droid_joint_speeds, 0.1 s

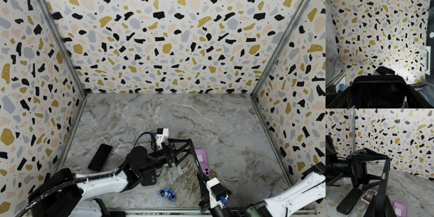R joints 114 53 37 -9 90 19, 80 -75 292, 92 39 2, 38 -92 13, 11. L joints -52 76 28 56 19 -92, 195 -39 278, 31 -94 15, -6 13 99, 74. Camera -138 62 889, 65 -1 -76, 0 -100 1

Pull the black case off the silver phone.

[0.00, 0.02, 0.03, -0.13, 0.01, 0.12, 1.00, 0.00, 0.00, 0.00, -0.01, 0.00, 0.00, 0.35]
